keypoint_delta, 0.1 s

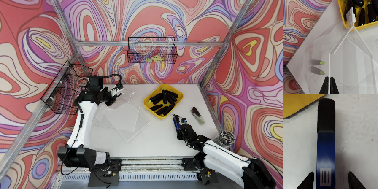R 303 857 355, -2 76 65, 100 -5 8, 56. L -173 592 477, 34 73 59, 58 33 -74, 1. Camera 892, 0 77 64, 100 0 0

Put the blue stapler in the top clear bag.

R496515507485486511494493512 L500500500498498503503501497
